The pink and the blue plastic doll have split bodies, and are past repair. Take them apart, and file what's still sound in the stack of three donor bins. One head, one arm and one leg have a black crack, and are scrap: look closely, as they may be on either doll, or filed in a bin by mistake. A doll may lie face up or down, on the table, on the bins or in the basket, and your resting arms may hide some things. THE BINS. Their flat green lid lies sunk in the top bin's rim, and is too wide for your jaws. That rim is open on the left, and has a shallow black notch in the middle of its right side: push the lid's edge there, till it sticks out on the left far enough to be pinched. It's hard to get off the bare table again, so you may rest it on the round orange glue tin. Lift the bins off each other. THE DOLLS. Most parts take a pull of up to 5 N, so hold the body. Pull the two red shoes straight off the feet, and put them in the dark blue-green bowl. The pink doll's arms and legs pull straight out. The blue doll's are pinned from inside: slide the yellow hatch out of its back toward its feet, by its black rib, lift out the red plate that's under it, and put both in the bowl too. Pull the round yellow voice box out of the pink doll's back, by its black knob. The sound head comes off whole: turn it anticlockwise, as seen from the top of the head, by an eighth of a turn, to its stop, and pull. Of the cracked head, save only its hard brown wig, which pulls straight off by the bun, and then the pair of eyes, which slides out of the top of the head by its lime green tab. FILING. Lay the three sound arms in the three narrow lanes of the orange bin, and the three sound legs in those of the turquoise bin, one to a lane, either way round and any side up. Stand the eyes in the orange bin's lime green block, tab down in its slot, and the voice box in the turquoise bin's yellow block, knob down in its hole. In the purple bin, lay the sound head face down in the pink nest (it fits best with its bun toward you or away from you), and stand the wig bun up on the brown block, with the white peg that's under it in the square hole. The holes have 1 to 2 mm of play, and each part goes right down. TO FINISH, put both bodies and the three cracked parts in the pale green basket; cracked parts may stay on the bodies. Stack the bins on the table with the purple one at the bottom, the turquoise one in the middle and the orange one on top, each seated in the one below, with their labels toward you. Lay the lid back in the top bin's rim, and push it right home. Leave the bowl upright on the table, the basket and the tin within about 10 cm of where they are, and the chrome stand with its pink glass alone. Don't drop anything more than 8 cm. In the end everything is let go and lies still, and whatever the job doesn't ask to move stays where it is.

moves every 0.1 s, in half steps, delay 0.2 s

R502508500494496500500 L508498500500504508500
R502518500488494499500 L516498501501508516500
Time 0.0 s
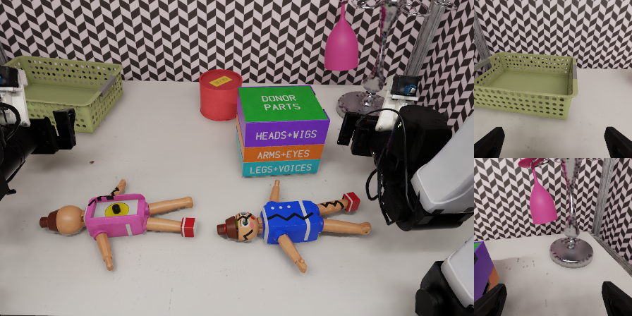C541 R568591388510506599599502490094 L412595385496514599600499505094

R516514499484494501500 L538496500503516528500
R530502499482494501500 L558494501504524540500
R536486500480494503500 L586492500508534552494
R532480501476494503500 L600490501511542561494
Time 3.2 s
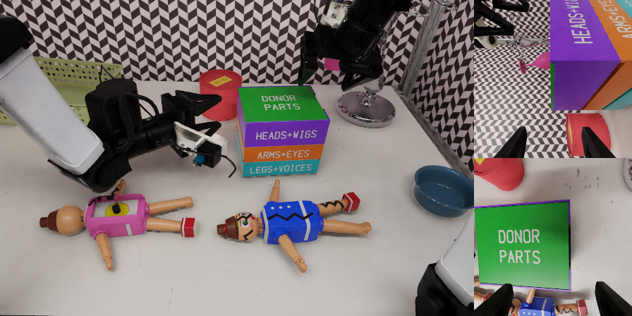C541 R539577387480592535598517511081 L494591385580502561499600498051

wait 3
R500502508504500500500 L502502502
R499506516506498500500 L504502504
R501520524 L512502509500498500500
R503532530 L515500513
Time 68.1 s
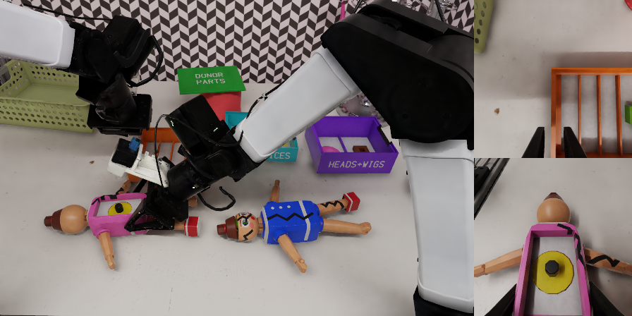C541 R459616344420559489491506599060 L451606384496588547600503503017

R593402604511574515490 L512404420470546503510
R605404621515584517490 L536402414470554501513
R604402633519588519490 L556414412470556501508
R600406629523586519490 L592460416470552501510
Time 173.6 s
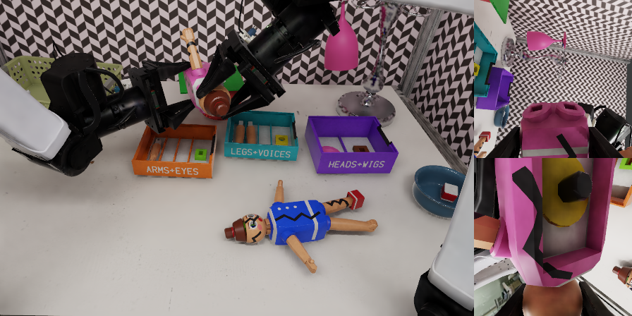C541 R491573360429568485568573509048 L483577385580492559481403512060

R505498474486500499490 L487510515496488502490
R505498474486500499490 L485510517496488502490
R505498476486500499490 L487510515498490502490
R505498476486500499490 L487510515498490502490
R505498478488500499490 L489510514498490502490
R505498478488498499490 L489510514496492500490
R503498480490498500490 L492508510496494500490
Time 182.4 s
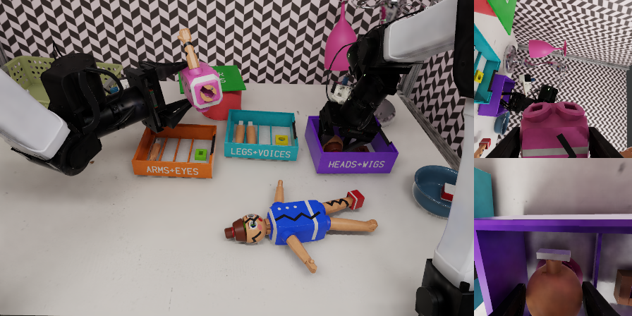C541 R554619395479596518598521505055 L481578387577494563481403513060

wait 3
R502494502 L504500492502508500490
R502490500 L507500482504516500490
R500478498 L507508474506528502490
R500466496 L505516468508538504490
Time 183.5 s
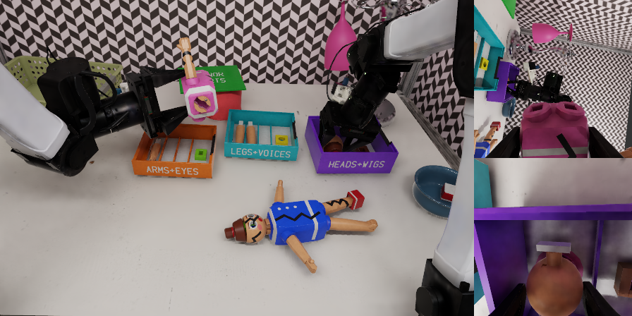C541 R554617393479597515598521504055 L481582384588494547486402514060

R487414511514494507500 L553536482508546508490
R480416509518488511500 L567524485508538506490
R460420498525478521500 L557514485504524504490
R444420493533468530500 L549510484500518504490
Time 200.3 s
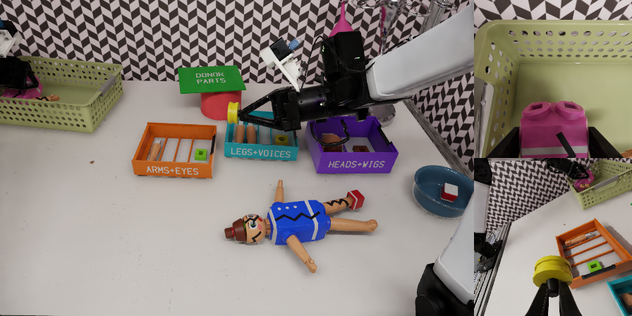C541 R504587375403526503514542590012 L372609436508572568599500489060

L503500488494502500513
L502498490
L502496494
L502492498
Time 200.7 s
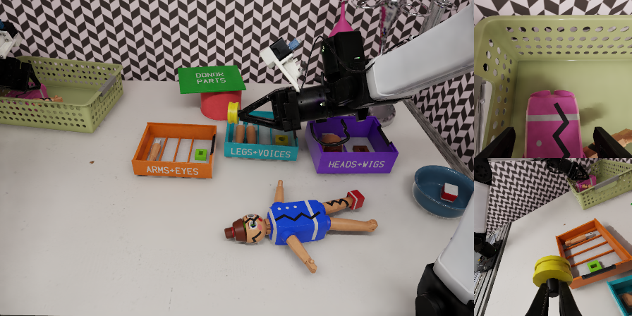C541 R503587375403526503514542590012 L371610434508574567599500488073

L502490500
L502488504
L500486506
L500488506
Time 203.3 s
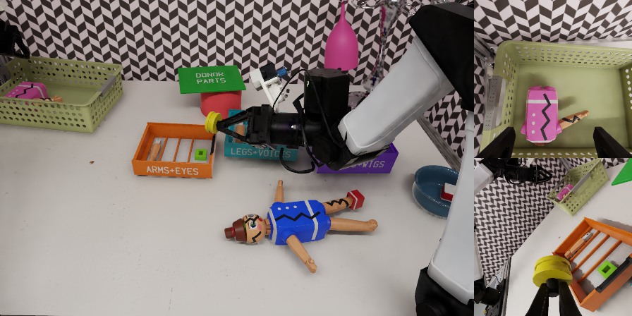C541 R491596376406516529531573561012 L378588429514579559599488492073

R467496523475546525490 L642506412443490443500
R483488525485538519490 L642506410441490443500
R491488522491530516490 L642512408439490441500
R499486520498522510490 L644510408439490441500
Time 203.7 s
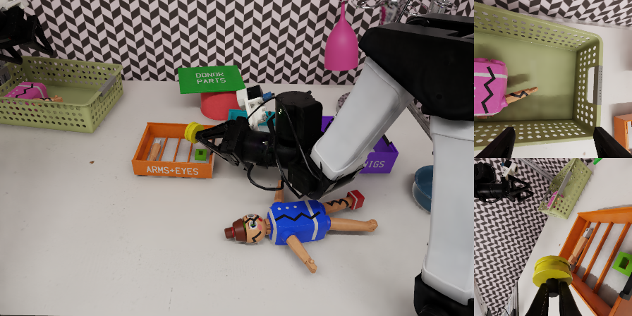C541 R483600376411514542533585541012 L399585419532585542594465499073

R503486516502518508490 L646508411439490441500
R503484514504514506490 L648508409439490441500
R502486510504512504490 L648508413439490443500
R502488508504510504490 L648510417441490443500
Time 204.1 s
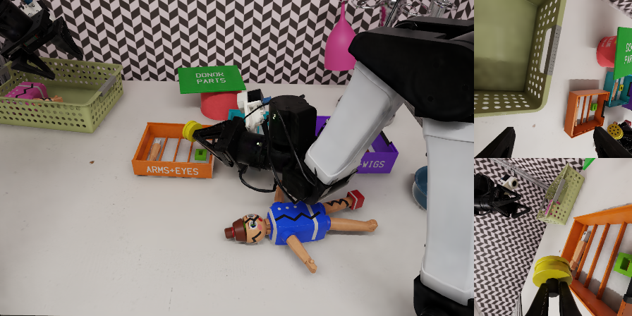C541 R483599377413513547533587536012 L420585408553582523581443513073

R500488506506508504490 L648510423442490445500
R500490506506506502490 L645512427444490447500
R502494504 L643512432448490450500
L635516438452490454500
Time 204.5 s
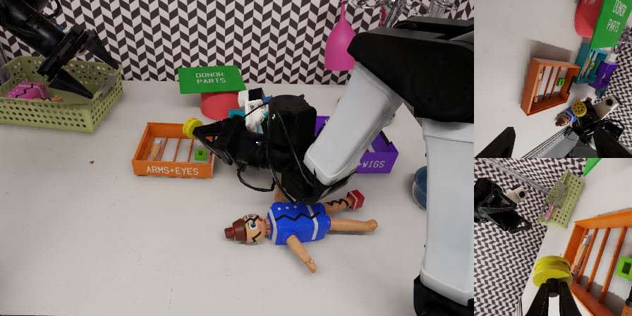C541 R483598378414511550532587537012 L443587396571570504565431532073

L629520440456492460500
L606522453463494468500
L588524460471496477500
L559518475479496483500
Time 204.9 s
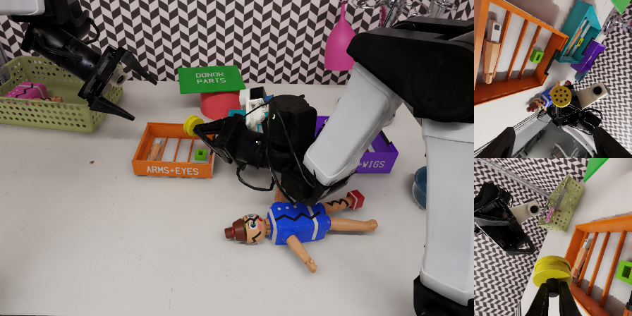C541 R483598379415510551533587537012 L463590385583556493552429548073

L539516482482496489500
L521510489486498493500
L510508490488498495500
L507510488488500495500
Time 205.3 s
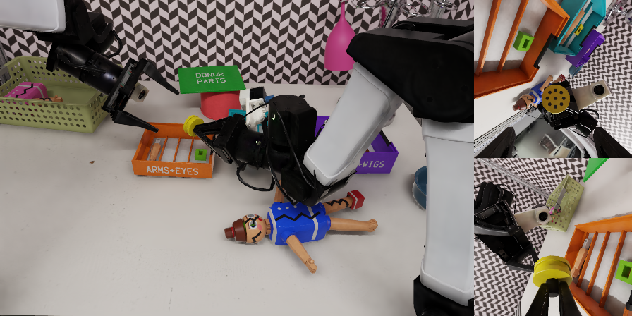C541 R483598379415510551533587537012 L470592383586551491548429551073

L505510486488500495500
L505510484486500495500
L505510482486500497500
L505510484488500497500
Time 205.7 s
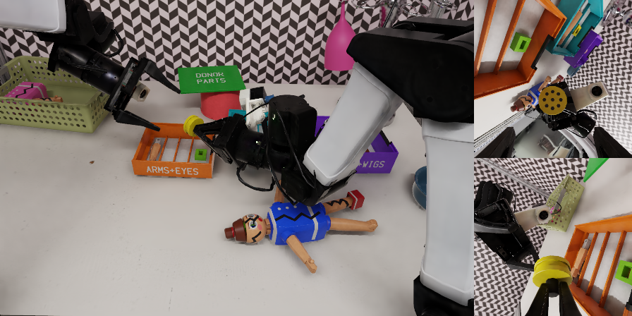C541 R483598379415510551533587537012 L471591383586550492547428552073

L503508488490500500500
L502506492494502500500
L500504496
L500504496
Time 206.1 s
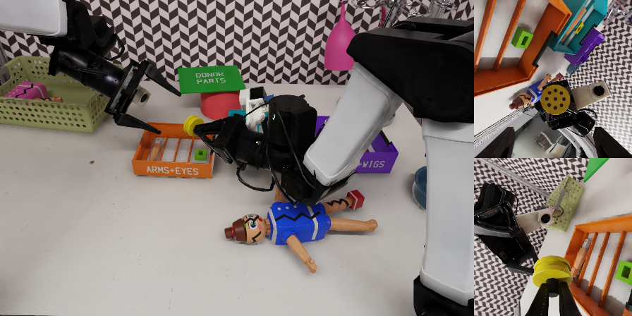C541 R483598379415510551533587537012 L471592382587549490546430555073

L500504500
L500504502
L500504504
L500504504
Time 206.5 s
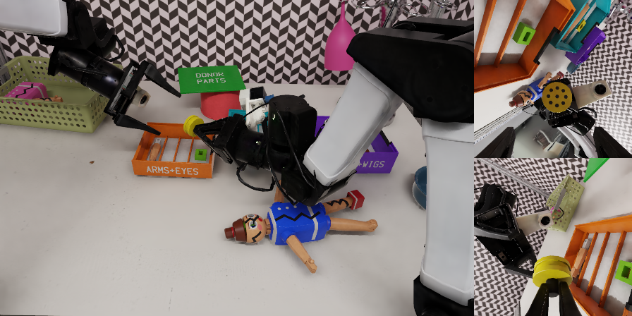C541 R483598379415510551533587537012 L471592381587549489546431556073

L500504504
L500506504
L500506504
L500506502
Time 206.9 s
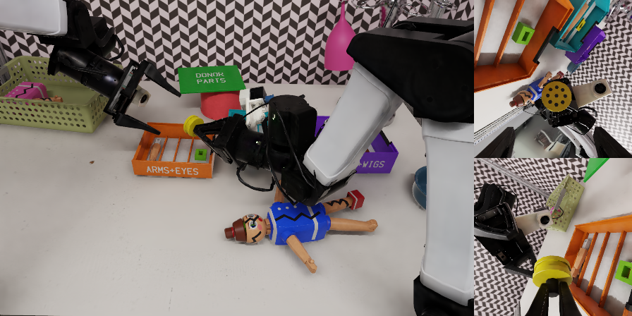C541 R483598379415510551533587537012 L471592381587549489546430555073

L500506502
hold
hold
hold
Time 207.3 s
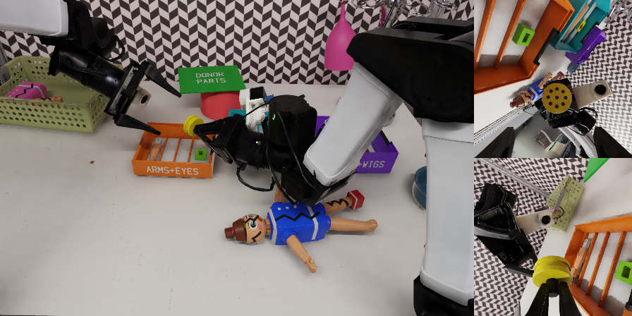C541 R483598379415510551533587537012 L471592382587549489546431555073

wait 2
L508502510500498500500
L517504519502496500500
L527510517
L536514512
L536518506
L532524499
L526526497498498502500
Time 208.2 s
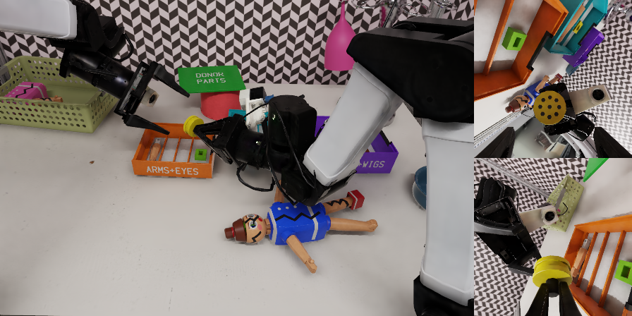C541 R483598379415511551533587537012 L477593383587548489546429554073

L524522499
L518518499
L512520499498498504500
L504516500
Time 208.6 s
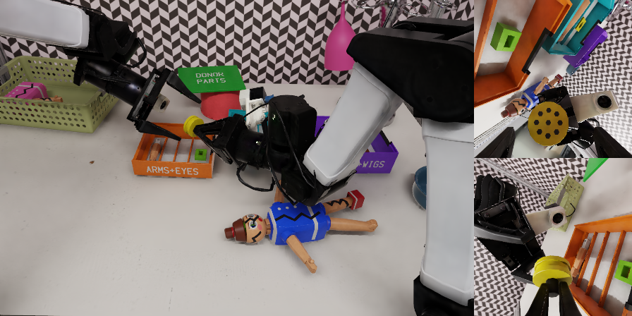C541 R483598379415511551533587537012 L481596382587548488546430554073

L500512502
L498512504
L498512504
L498512504
L498512502
L498510502
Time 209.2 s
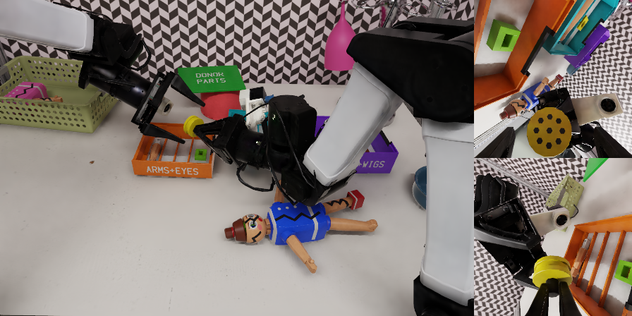C541 R483598379415511551533587537012 L482597381587548488546430555073

L498508500
L498506498
L498504498
hold
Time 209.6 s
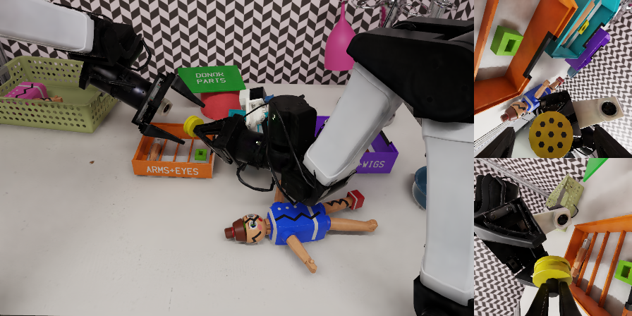C541 R483598379415511551533587537012 L482598382586549489547431555073

hold
hold
L500498500500500500460
L500498500500500500460
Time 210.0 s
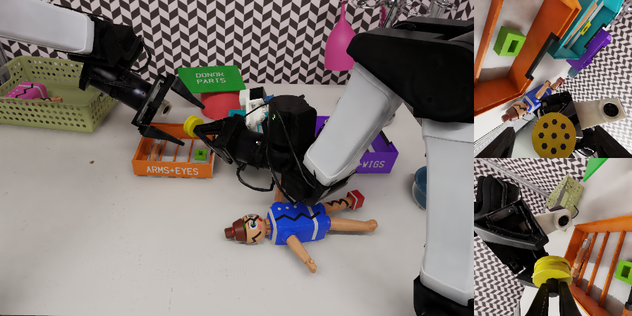C541 R483598379415511551533587537012 L482598382586549489547431555073

L500498500500500500460
L500498500500500500463
L500498500500500500464
L500498500500500500464
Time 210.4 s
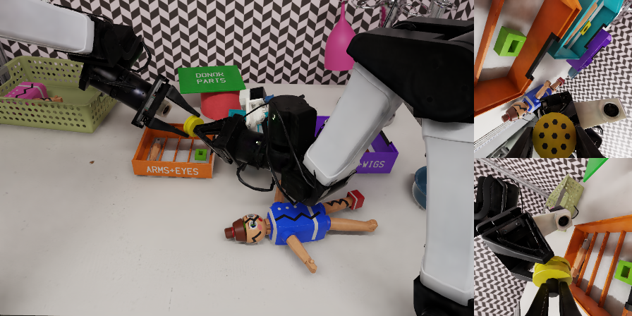C541 R483598379415511551533587537012 L482598382586549489547431555037

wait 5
R500500500500500500514
R500500500500500500514
R500500500500500500512
hold
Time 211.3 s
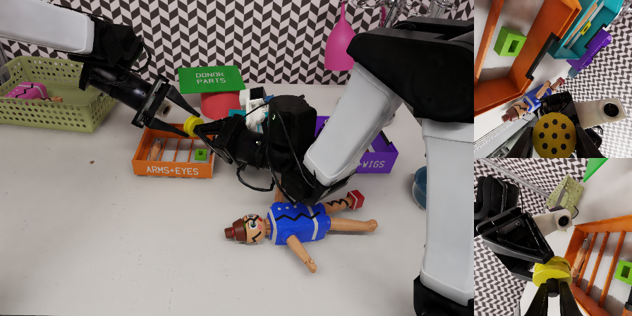C541 R483598379415511551533587537024 L482598382586549489547431555037

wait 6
R506498494 L492496496
R510496490500498502500 L484492491498502500490
R525498481498498500500 L470486497500502502490
R535492478498498500500 L460476502504502502490
R545480474 L473466515518508503490
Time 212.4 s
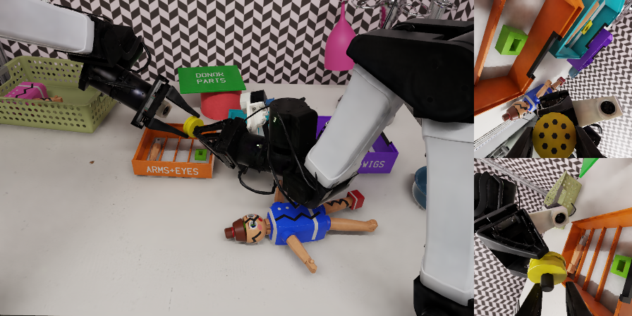C541 R484600376414512550533587536024 L481598380586550487548433556037

R549470476498498500500 L489464520532514505490
R555452468498494500500 L517474519546526512490
R564442459498490500500 L535486518557536517490
R592432462506490502500 L553498522567544521490
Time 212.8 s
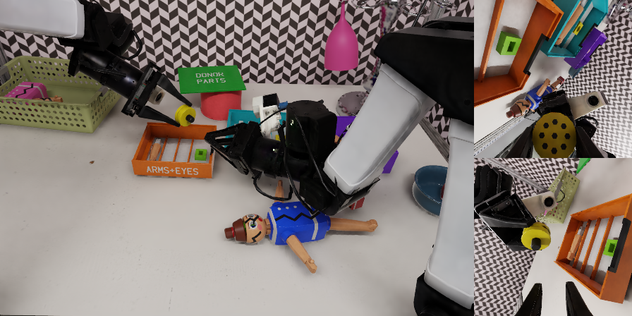C541 R492596371414513549533588535024 L478592385584553491551427545037

R613428471512492505500 L561508527575548523490
R624470502510496502500 L563514533581550524490
R619510523504498498500 L562516537585550524490
R589552532494498496500 L562518543587550524490
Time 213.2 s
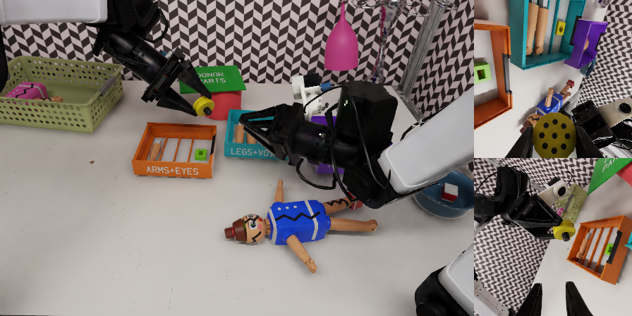C541 R511582369414506551530586541024 L489590388577564492564424504037

R561566531492496498500 L566518551591550524490
R529548517498492500500 L569518557593552522490
R515524513504494500500 L573518561595552522490
R508494510510494500500 L577522562593550522490
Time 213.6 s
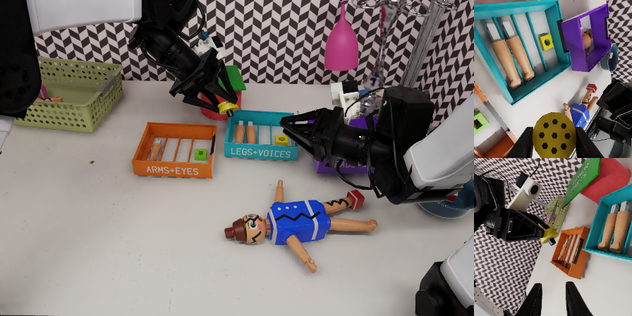C541 R524594375416512552533589532024 L501592392568573500567438459037

R504484510512496501500 L579524562593550520490
R504486510510498500500 L583530560587546518490
R503488512510500498500 L585532560581544518490
R503490512508500498500 L581534560568534511490
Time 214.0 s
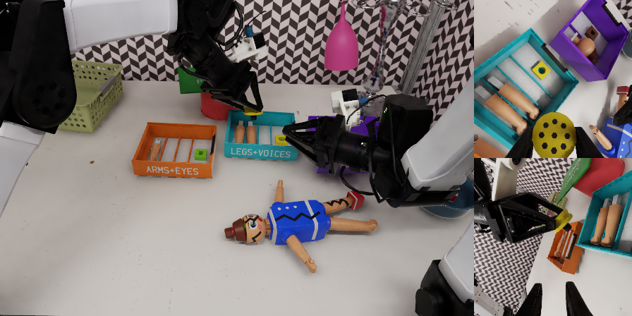C541 R524595374414511550531589533024 L514598397562578513556468423037

R503492512508500498500 L577532558558528507490
R503492512 L554528548542516502490
R502496508 L538522544532510499490
L520518535522504497490
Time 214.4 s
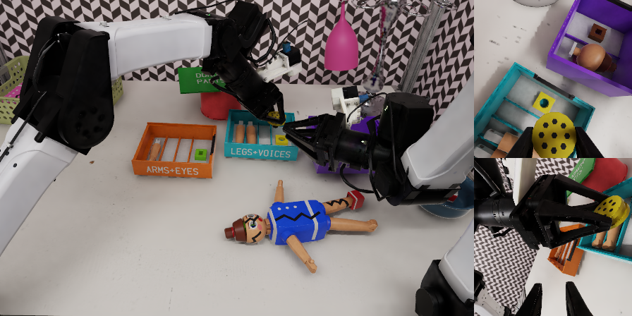C541 R524594376414510551532588536024 L526606402560577521543492410037

L515516531518502495490
L511522523514502495490
L507534516510502498490
L503530512508502498490
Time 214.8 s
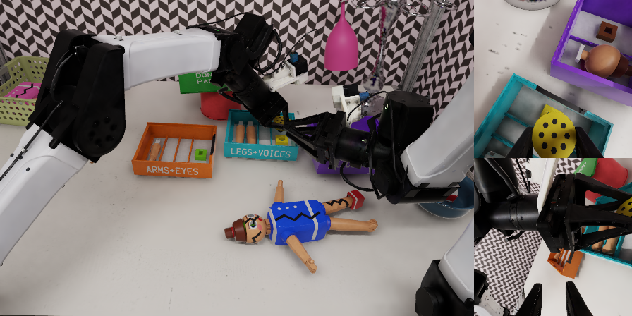C541 R525593376414510551532587537024 L528610404560576524541496409037

L505522514508500498490
L505516512508500498490
L505508514508500496490
L505506512508500496490
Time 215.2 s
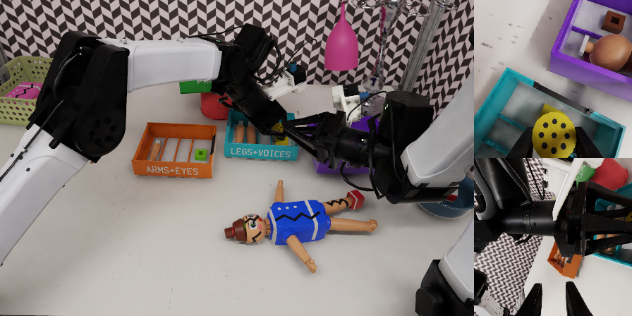C541 R525593376414510551532587537024 L527614404560577524541496409037

L503506512508500498490
L505502512508500498490
L505498512508500496490
L506500510506502498490
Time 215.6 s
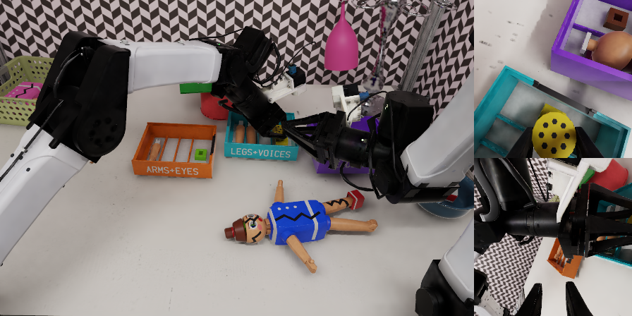C541 R525593376414510551532587537024 L527615404560576524541497409037

L504502506
L502500504
L502500504
L502498504
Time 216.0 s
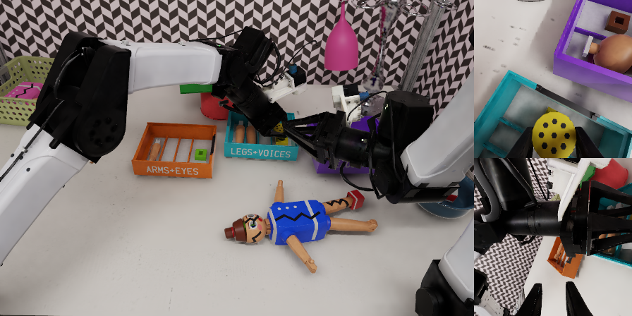C541 R525593376414510551532587537024 L528615405560575525541498409037

L502496504
L500494504
L500496502
hold
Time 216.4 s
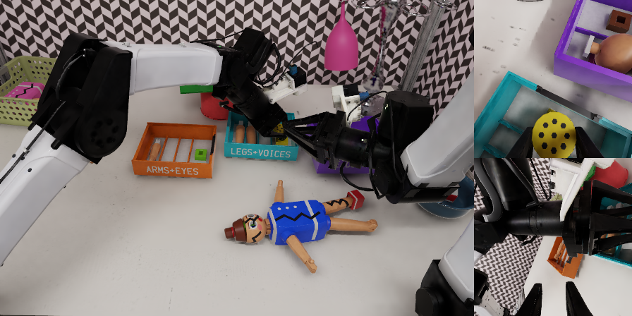C541 R525593376414510551532587537024 L528615405561575526540499408037

hold
L496502498
L496502498
L496502498
L498502498
L498502498
L498502498
hold
L500502498
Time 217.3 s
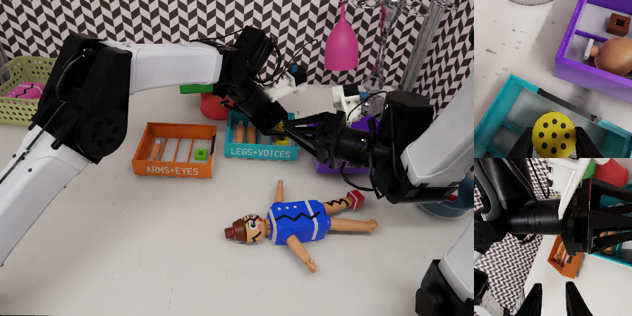C541 R525593376414510551532587537024 L528615405561575526540499408037

L502500498
L506498500
L508494502500502498490
L508494502
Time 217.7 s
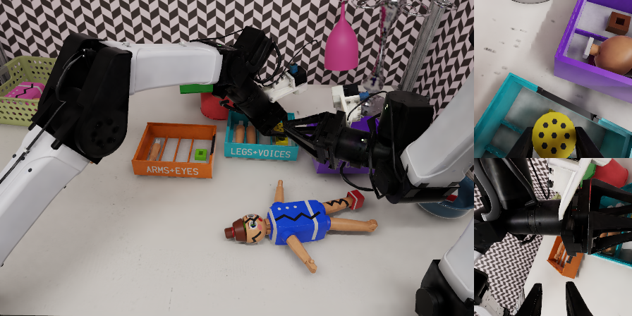C541 R525593376414510551532587537024 L528615405561575526540499408037

L504498498
L504500498
L504500498
L504500498
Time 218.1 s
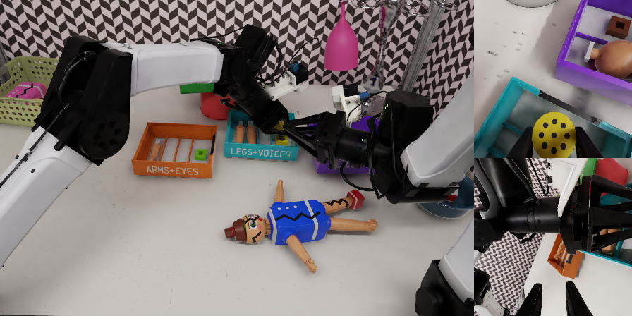C541 R525593376414510551532587537024 L529614406561575526540499408037

L502500496
L502500496
L502500498
hold
hold
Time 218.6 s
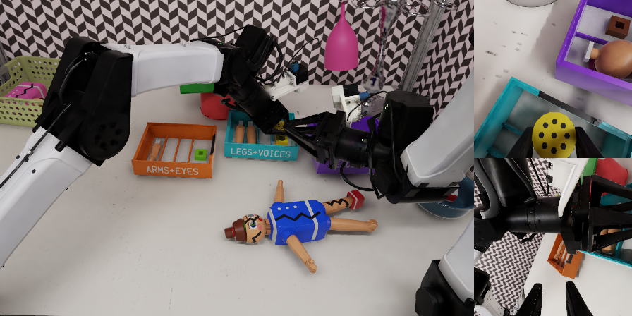C541 R525593376414510551532587537024 L529614406561575526540499408037

hold
hold
L502500498
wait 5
L502502498
L502504498
L502508498
L502508498500500502490
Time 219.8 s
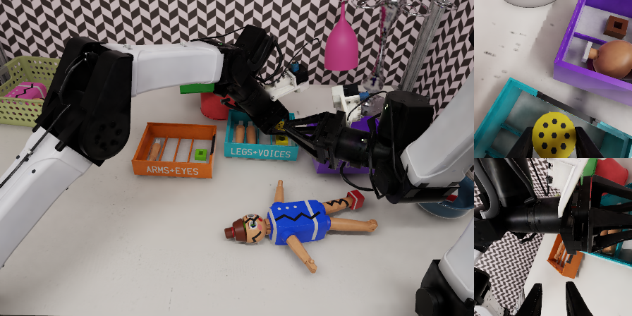C541 R525593376414510551532587537024 L529614405561575525539498408037

L502508500
L502510500
L502510500500500502490
L502512500
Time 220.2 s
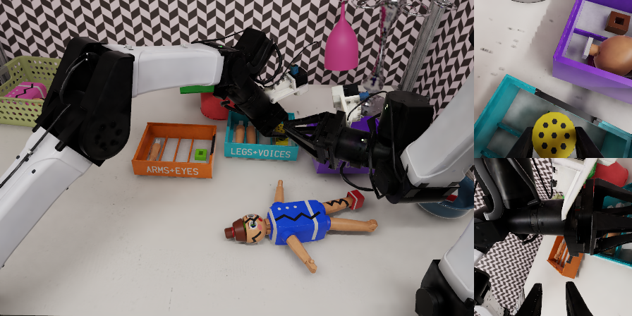C541 R525593376414510551532587537024 L529615405561575525539498408037

L502512500
L502510500
L502508500
L500508500
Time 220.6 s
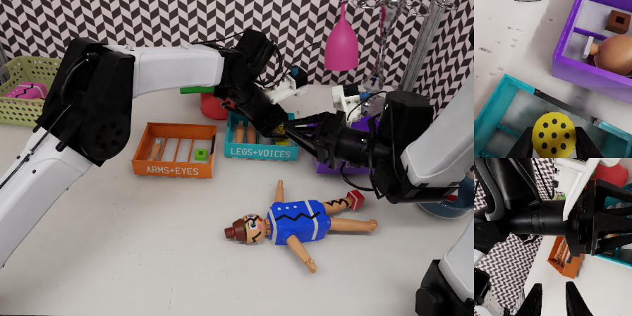C541 R525593376414510551532587537024 L529616405561575524539498408037

L500508500
L500508500
L500506500
L500504500
hold
L500494502
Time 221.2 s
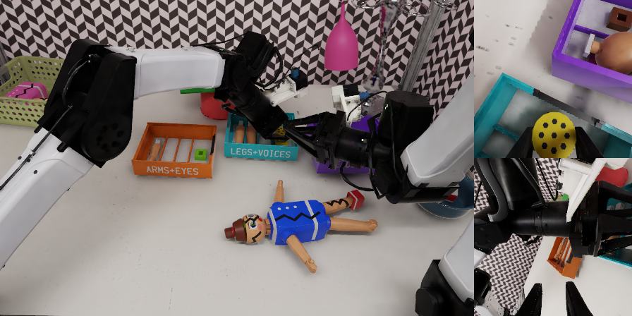C541 R525593376414510551532587537024 L529618405561576524539498408037

L500494502
L500494502
L500494502
hold
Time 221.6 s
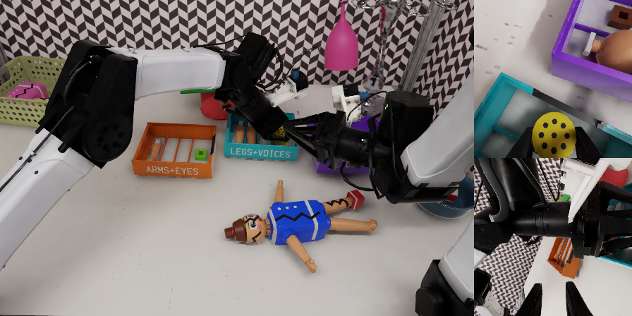C541 R525593376414510551532587537024 L529617405560576524539498408037

hold
hold
hold
hold
